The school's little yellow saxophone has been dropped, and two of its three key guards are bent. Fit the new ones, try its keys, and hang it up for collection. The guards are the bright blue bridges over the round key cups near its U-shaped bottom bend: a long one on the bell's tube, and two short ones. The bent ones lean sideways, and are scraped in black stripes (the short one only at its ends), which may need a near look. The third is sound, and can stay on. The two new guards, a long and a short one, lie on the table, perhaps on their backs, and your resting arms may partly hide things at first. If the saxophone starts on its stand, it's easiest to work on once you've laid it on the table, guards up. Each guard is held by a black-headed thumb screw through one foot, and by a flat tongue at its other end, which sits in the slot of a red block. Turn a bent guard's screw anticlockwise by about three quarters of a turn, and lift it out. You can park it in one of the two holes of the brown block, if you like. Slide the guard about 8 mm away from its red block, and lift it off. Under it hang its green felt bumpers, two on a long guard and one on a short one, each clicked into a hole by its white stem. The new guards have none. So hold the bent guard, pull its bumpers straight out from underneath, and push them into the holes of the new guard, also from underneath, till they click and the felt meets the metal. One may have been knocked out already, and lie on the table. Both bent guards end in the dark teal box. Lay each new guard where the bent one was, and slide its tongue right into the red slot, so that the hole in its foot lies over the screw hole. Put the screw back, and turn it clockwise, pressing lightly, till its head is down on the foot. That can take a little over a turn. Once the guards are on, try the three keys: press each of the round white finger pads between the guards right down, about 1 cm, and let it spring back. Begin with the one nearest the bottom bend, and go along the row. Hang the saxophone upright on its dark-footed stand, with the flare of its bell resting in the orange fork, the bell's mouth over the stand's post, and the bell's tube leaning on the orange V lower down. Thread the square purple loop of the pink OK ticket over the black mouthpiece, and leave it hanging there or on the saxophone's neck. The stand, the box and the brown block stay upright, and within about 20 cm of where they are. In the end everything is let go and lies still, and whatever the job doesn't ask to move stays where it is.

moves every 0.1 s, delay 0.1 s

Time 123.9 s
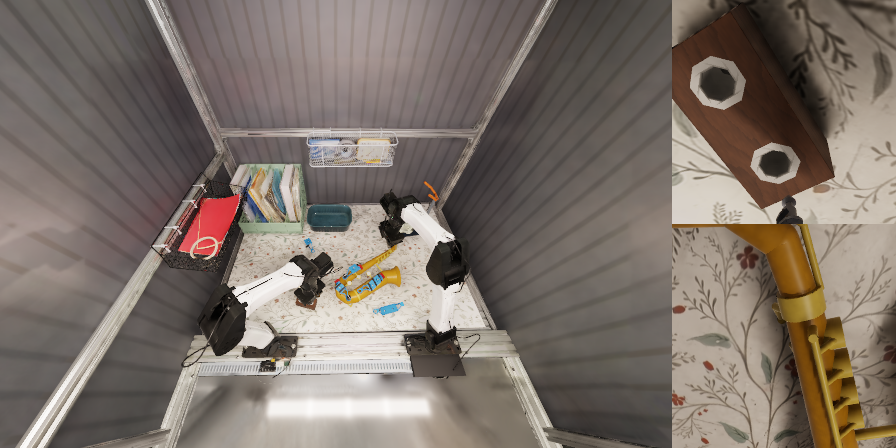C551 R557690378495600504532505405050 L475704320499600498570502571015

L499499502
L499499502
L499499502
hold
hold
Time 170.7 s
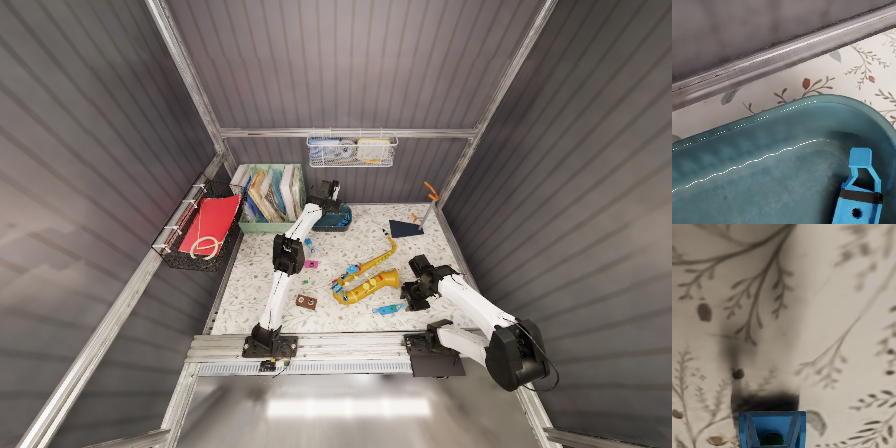C551 R568711316475597494518499402042 L498687435525570567593501464045

R495509505
R495510503
R496510503
R497507504
R498504504
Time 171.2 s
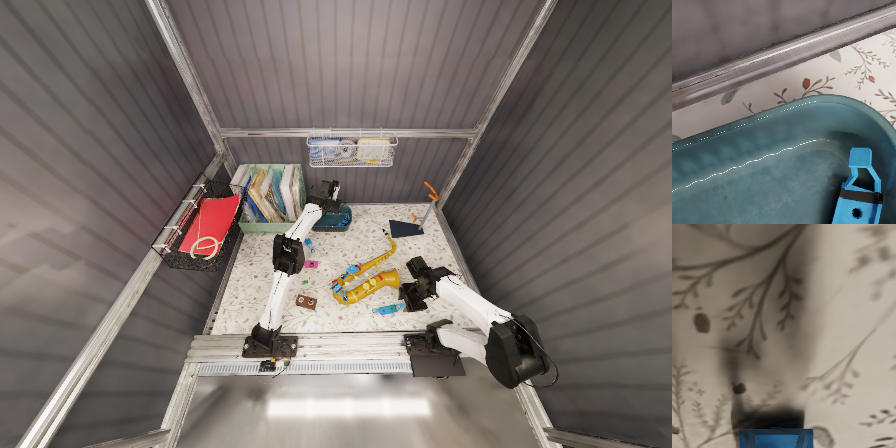C551 R567714316475597495518499402042 L498687435525570567593501464045

R498503503
R498502502
R498502502
R498502502
R499502502
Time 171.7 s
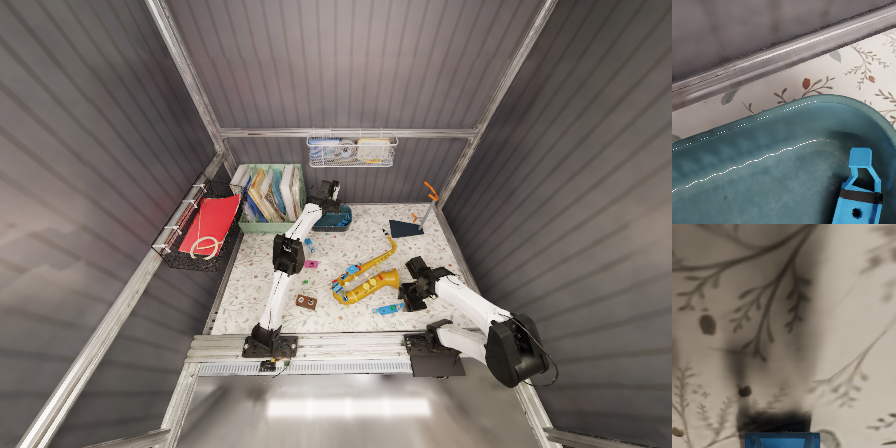C551 R567714316474597496518500402042 L498687435525570567593501464045

hold
hold
hold
hold
hold
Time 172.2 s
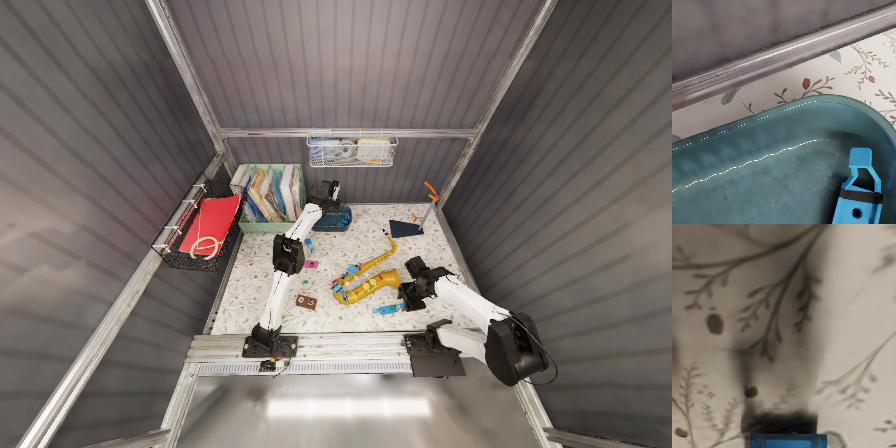C551 R567715317474597496519501402042 L498687435525570567593501464045

R500500499500500500460 L502493501504505496518
R500500499500500500460 L503486503509509493518
R500500500500500500480 L505479501513514490510
R500500500500500500486 L506468502518517488500
R500485500500500501486 L505460500521518488500
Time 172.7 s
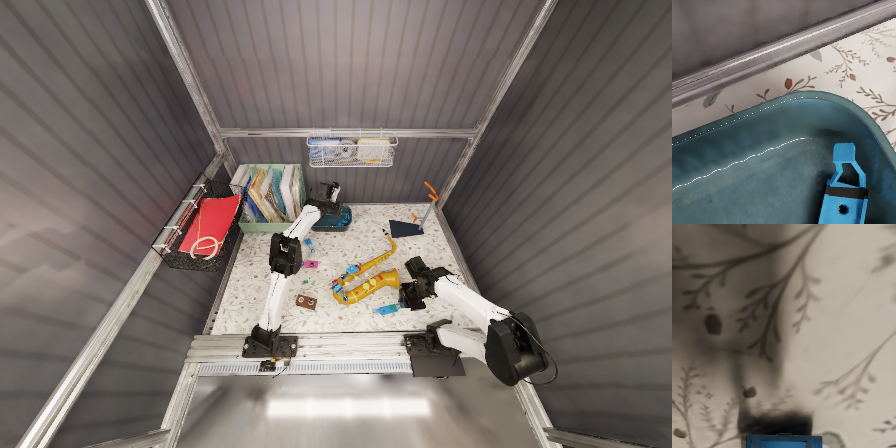C551 R567715317474597496519501402015 L498687434533567567590497458062

R499470501500500501486 L507458497523519488500
R499469501 L509467497519515491500
R492464511503501505490 L509471494518515493500
R487466514503501509490 L507474491517514494500
R483465517503501511490 L504478487515514495500
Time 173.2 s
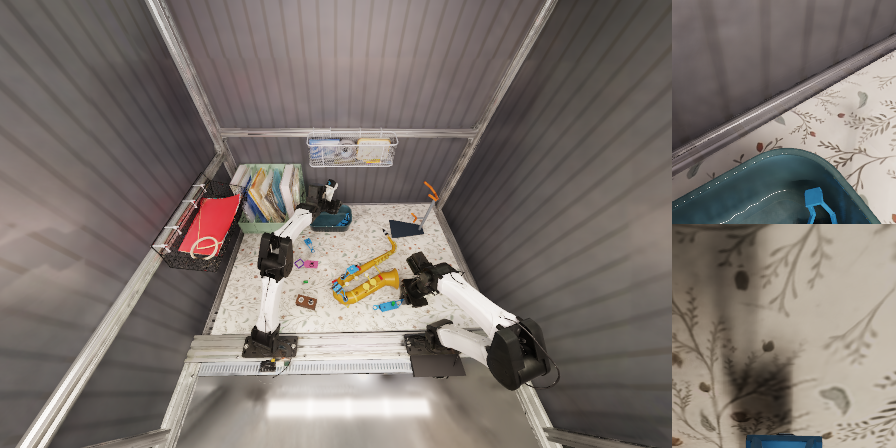C551 R566707318473596497519503402015 L499677432551549571582496443062

R477466522506496515490 L501474482518515494500
R473468524508491516490 L500469478521517494500
R473472524510486516490 L499469470524518494500
R474473525514482516490 L499467467526519495500
R475475523516479515490 L499468461527519495500
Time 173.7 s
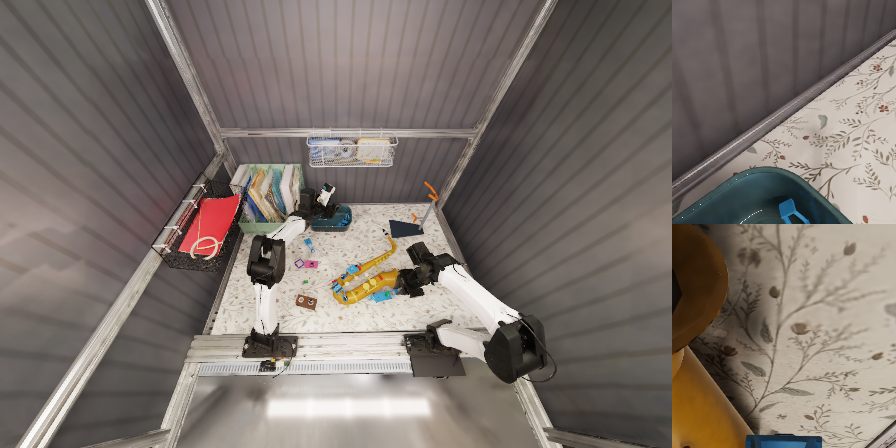C551 R559697325460592500525511404015 L498672424565533568572502431062

R476475521518477514490 L499469458527519496500
R478476520519477512490 L499472454527519497500
R479477519519477511490 L498474453527519498500
R484480517516482509490 L499480464522515499500
R485481516516482509490 L498483462521514500500
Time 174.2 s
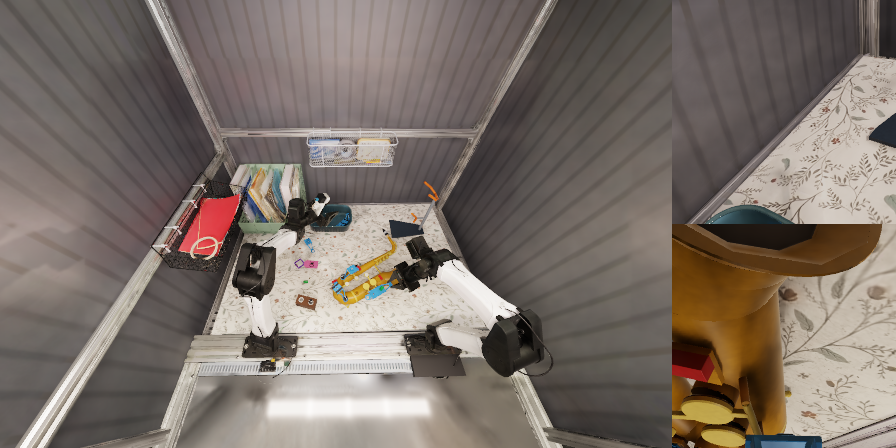C551 R553693330449586503544529415015 L496664409579513560558518421062

R484481515517482509490 L497487458521513500500
R485482514515484509490 L497492460517512501500
R485481515516484509490 L496492458518512501500
R484480515517483509490 L496492456519512501500
R485480515517484508490 L496497456517511502500
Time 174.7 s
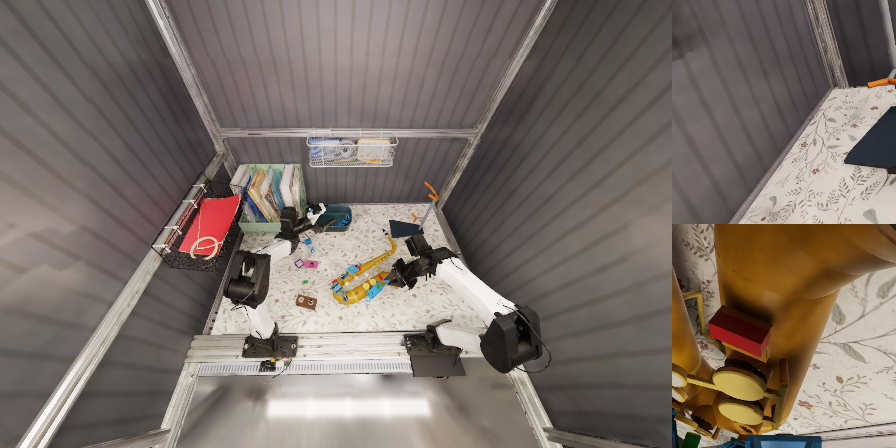C551 R550691332444583504556541428015 L494660395586501551548534419062

R485479515517483508490 L496499454518511502500
R485479515518483508490 L495499453519511502500
R485480514517483508490 L495502454517511502500
R485480514518483509490 L495502453517510503500
R484479514518483509490 L495503451518510503500
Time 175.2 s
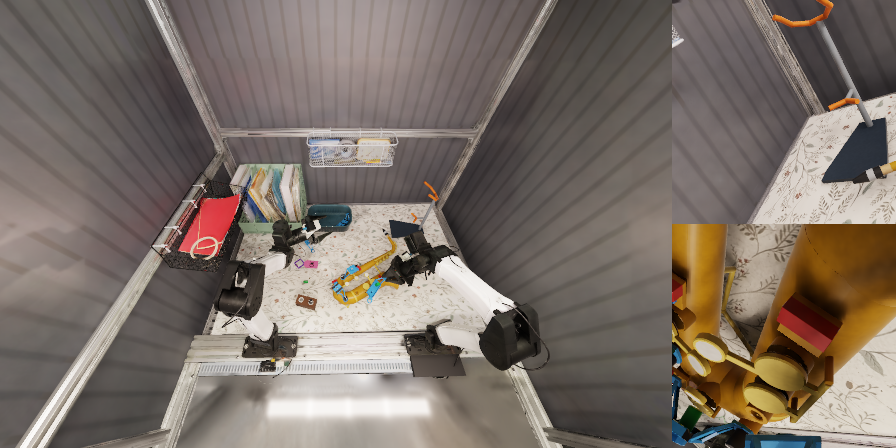C551 R547688335440580505565552445015 L492659379591494541538550422062

R484479514518484509490 L495505450517510504500
R484478515519484509490 L496507450517510504500
R484478515519483509490 L497509450517510504500
R485477514519484509490 L498511451516510504500
R484476515521482509490 L512509465512508503500
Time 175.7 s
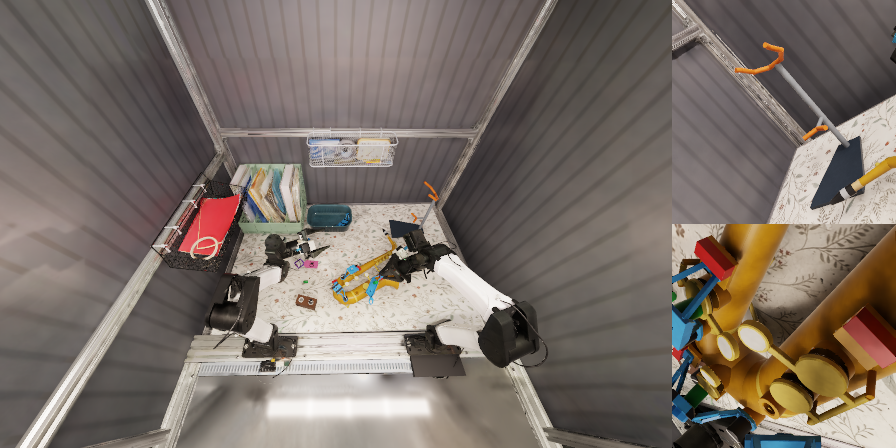C551 R544686337435576506570562464015 L490659361595490529528566430062

R482475515523480510490 L526505479509506503500
R481474515525478510490 L523505490504503502500
R481473515526478510490 L514507496
R481473515527478511490 L502506503
R481472515527478511490 L500506503
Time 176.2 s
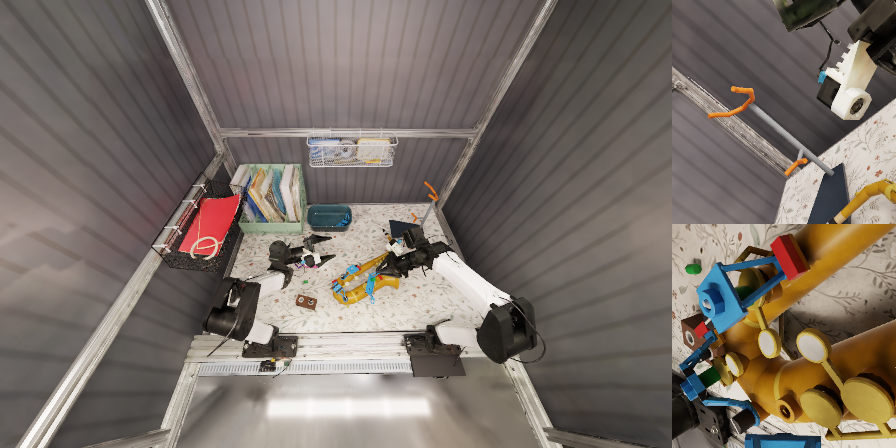C551 R541683339430571506571570492015 L496659353597489520521574436062

R482472515528478511490 L500506502
R482471514528478511490 L500505501
R482471514529478511490 L499504501
R482471513529478511490 L499504500
R482471513529479511490 L500503499
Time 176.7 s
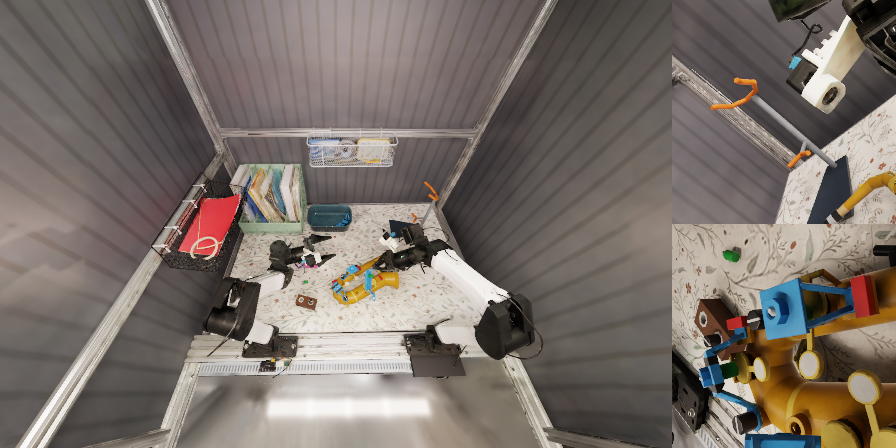C551 R537680342424565506564572525015 L496660354597490522522574436062

R482470512529479511490 L500503499
R482470512529479511490 L500503499
R482469512529479511490 L500503499
R483470511530480512490 L500503499
R484470510530480512490 L500503499
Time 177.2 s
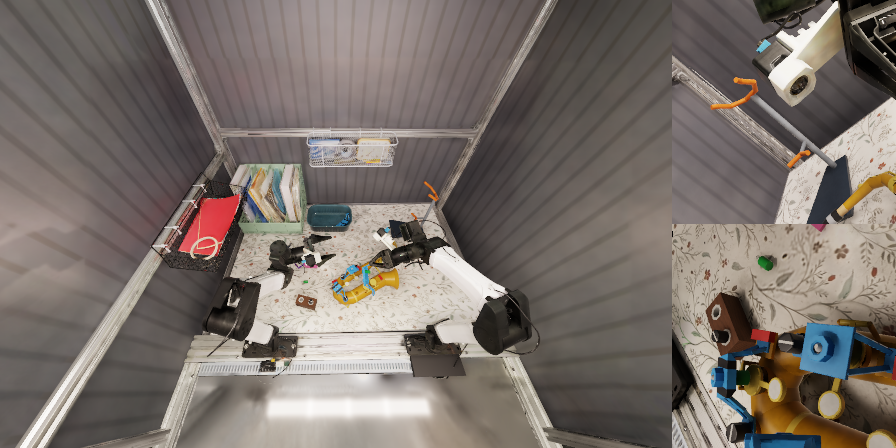C551 R533676344419559505552565555015 L496660354597490522522573436062

R484470510530480512490 L500502499
R484470510530480512490
R484469510530480512490
R484468508531481512490
R485468507531481512490
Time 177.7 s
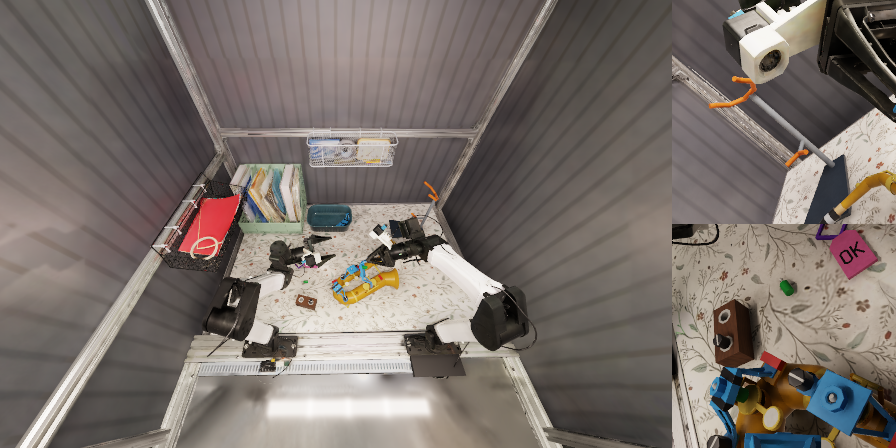C551 R530672346415552504534550579015 L496660354597490522522573436062

R485469507531481512490
R486469508531481512490
R486469507531482512490
R486469506531482512490
R487469505531482512490
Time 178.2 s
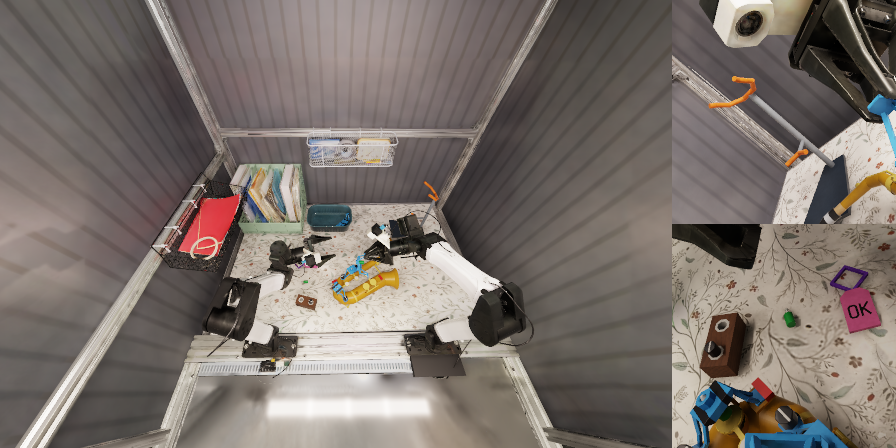C551 R527668348411545502515527595015 L496660354597490522522573435062

R487469505532482513490
R488470505532483513490
R488470504531483513490
R488470504531483513490
R488469504531484513490
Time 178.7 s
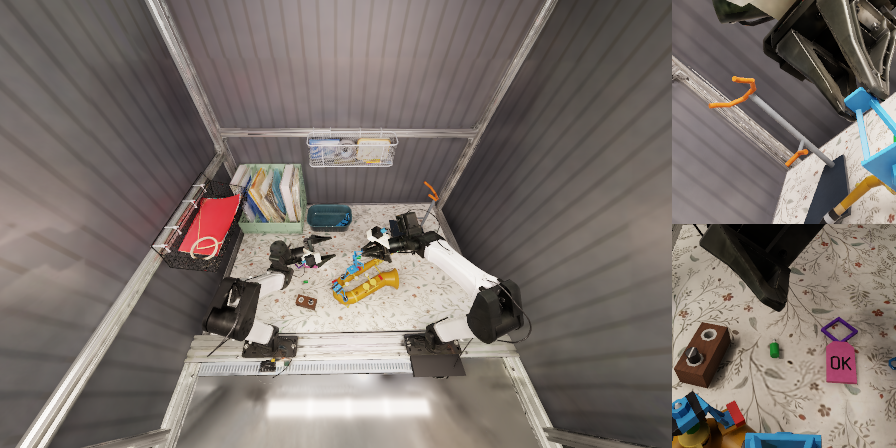C551 R524664349408538499498498600015 L496660354597490522522573435062

R489469502532484513490
R489469501532484513490
R489470502532484513490
R489471502531484513490
R490472501531484514490
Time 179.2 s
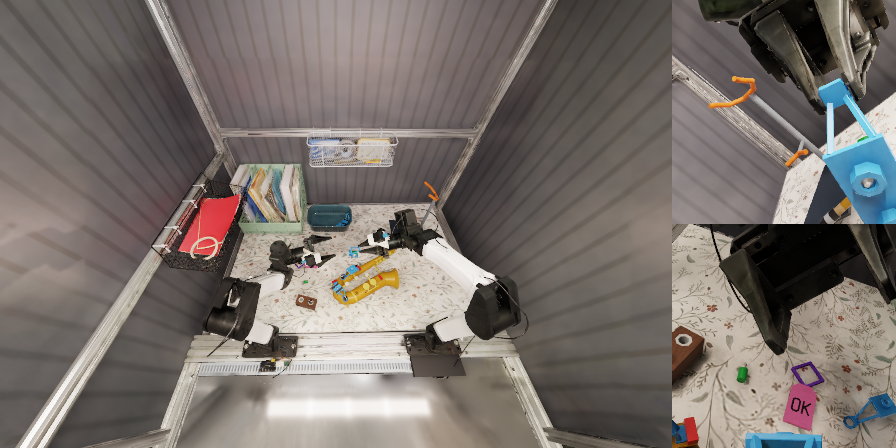C551 R521659350405531495485468593015 L496660354597490522522573435062

R490472500531484515490
R490473499530485515490
R491475499524487513490
R491477498520488513490
R490479498517489513490
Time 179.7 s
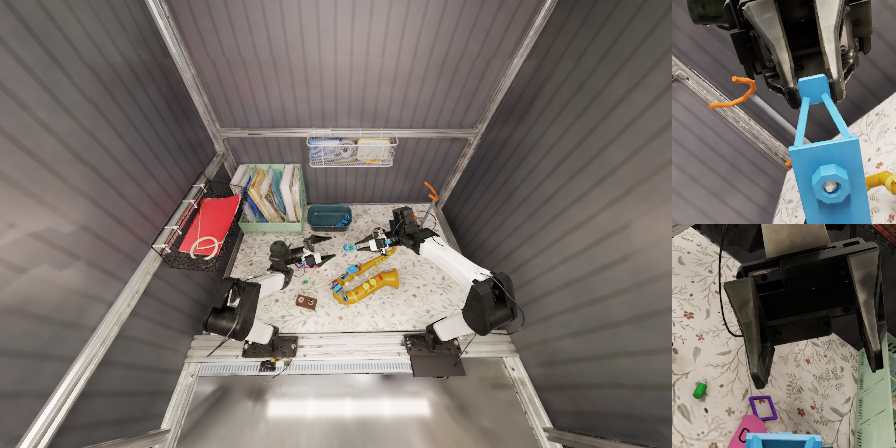C551 R518656350403524490477442579015 L496660354597490522522573435062

R489480497516488513490
R490483496514488513490
R493486496511491510490
R496488497508493508490
R498489497506495506490
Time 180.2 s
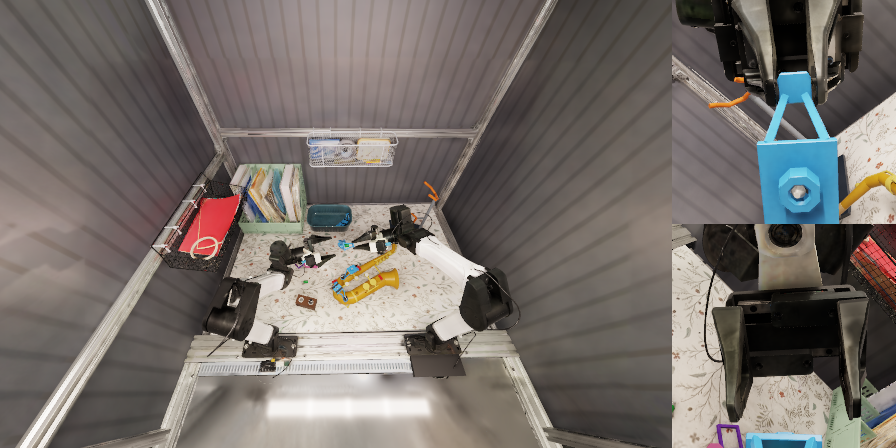C551 R515653350403517484477431569015 L496660354597490522522573435062

R499491497504495505490
R499492497503496504490
R500493497503496504490
R500494498503497503490
R500496498502498502490
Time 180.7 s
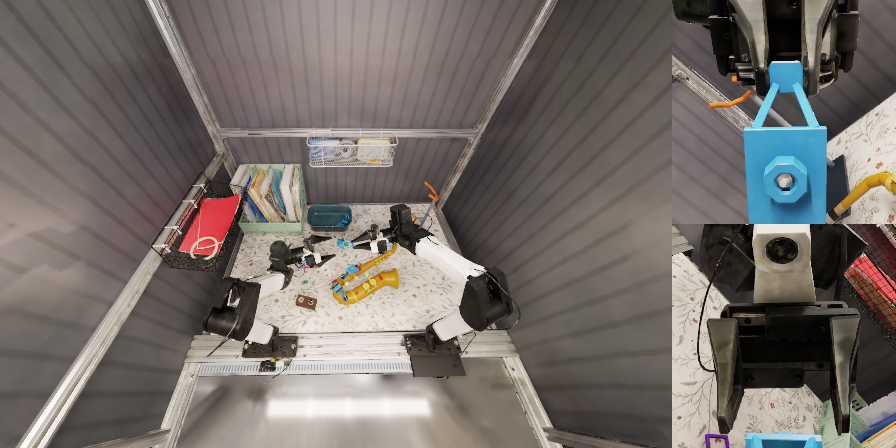C551 R515652350403514482477428566015 L496660354597490522522573435062

R500498499
hold
hold
hold
hold
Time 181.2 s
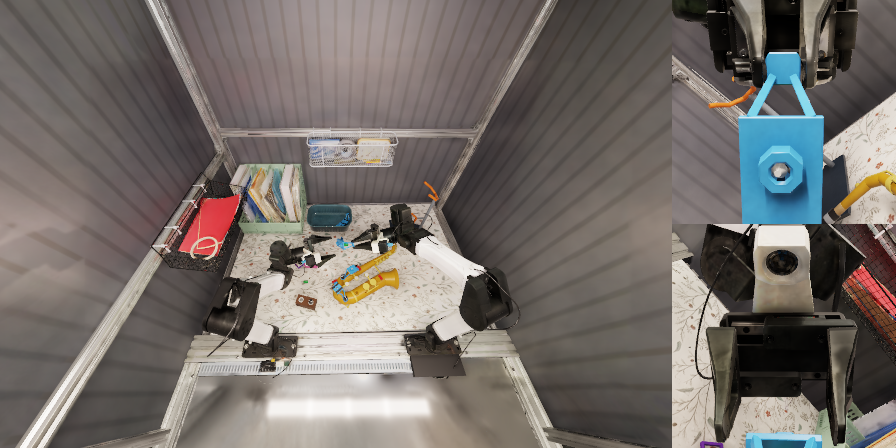C551 R515651349403513481478427564015 L496660354597490522522573435062

L506498501499500502500
L511496502498499504500
L511495503499499504500
L511489504501498503500
L510489505502498503500
L510489506502498503500
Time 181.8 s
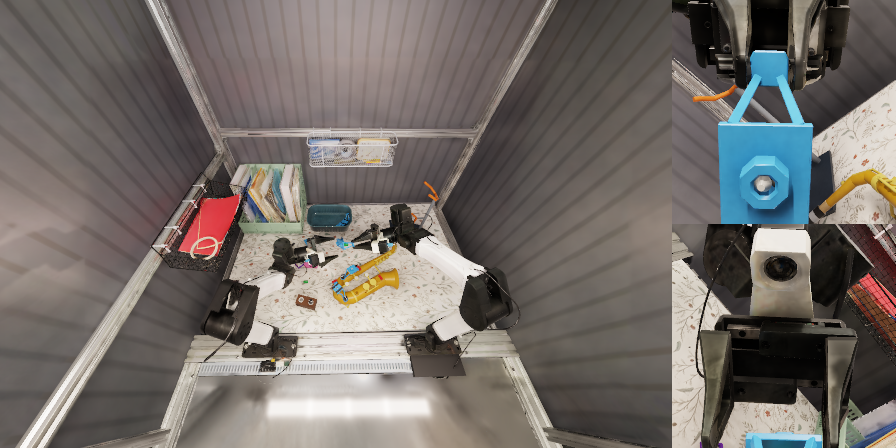C551 R515651349403513481478427564015 L499661354597494522519571432062

L508488504503498502500
L507488504504498501500
L508489503504498500500
L509488504505499500500
L507487504505499500500
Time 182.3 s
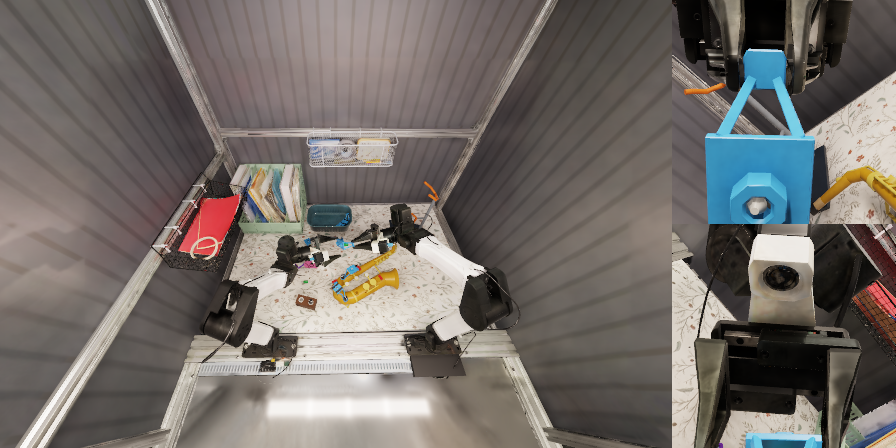C551 R515651349403513481478427564015 L502662355597497522518570431062

L504488505505499500500
L503491504504499500500
L503492503503499500500
L503491503503499500500
L502492503503499500500
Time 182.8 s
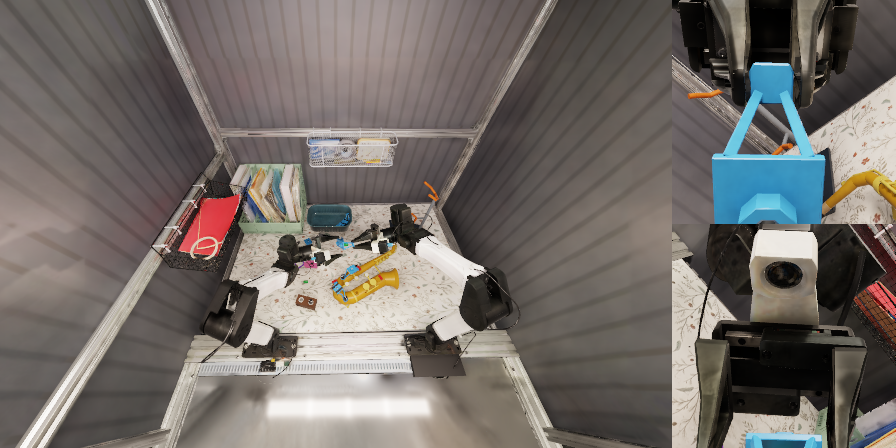C551 R515651350403513481478427564015 L503661355597497523518571432062

L502492503503499500500
L501495501
L500497500
L500498499
L500497499
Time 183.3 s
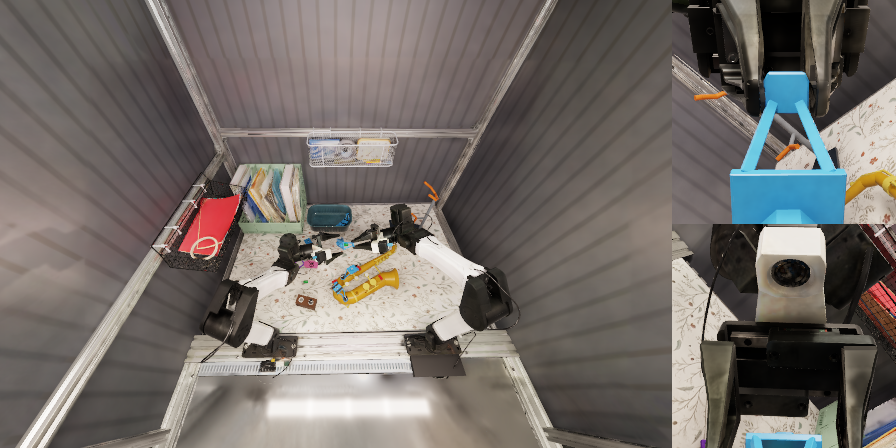C551 R515651350403513481478427565015 L504659356597496524519572433062

L500497499
L500497499
L499497499
L500498499
hold
hold
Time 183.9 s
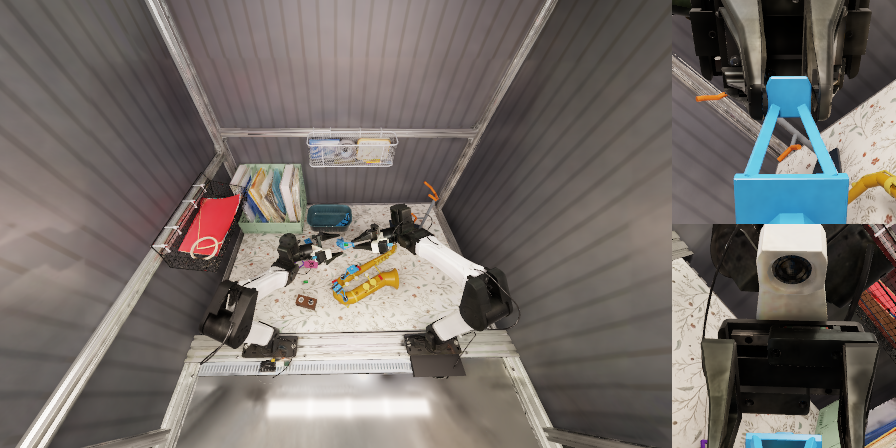C551 R515651350403513481478427565015 L504659356597496524519572434062

hold
L500500500500500500460
L500500500500500500460
L500500500500500500460
L500500500500500500469
L500499500500500500469
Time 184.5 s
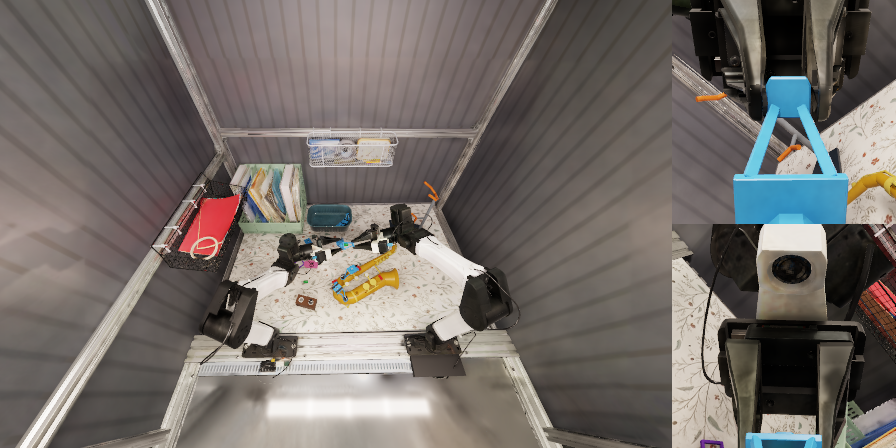C551 R515651350403513481478427564015 L504659356597496524519572434031

L500499500500500500469
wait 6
R500499500500500500519
R500499500500500500519
R500499500500500500516
hold
hold
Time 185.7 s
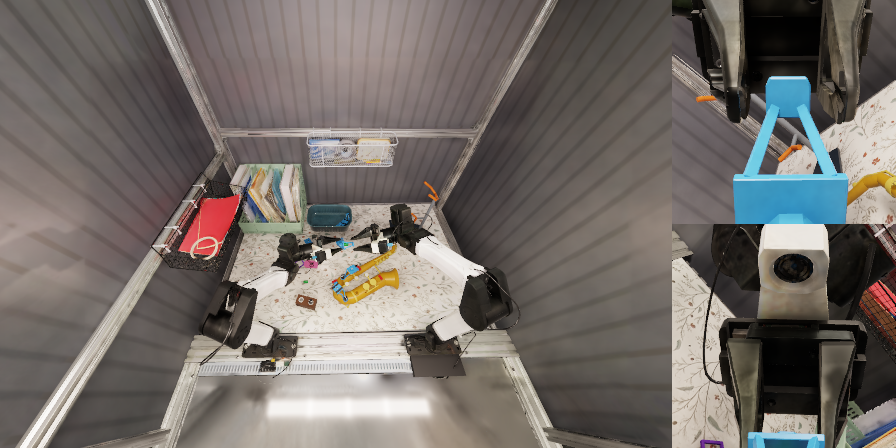C551 R515651350403513481478427565033 L504658356597496524519573434031

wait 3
R514498504
R529496507
R536495508
R523509505494498495500
R504528499486496489500
R487541495482496485500 L493495512501500500490
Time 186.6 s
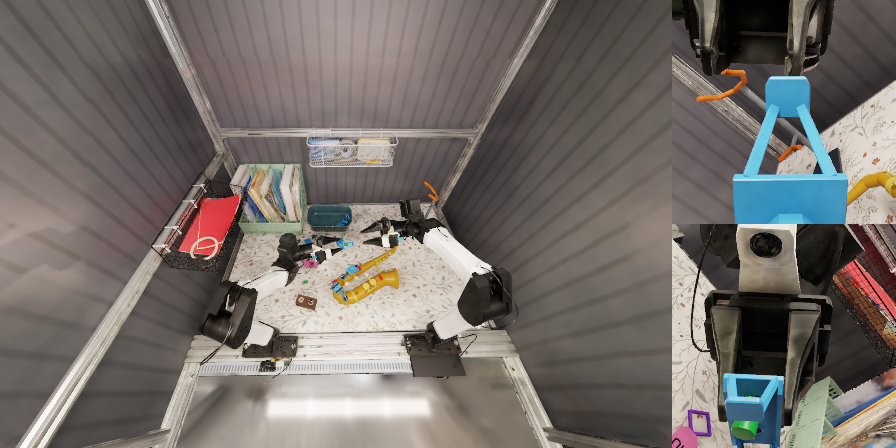C551 R523648354403515484478425563033 L504658356597496524519573434031

R480545494481498483500 L487488524502500500490
R481537496485500485500 L485486529
R479535501486503484500 L481490534501500501490
R478536505486505483500 L480496532
R479533506488505485500 L483500527498502502490
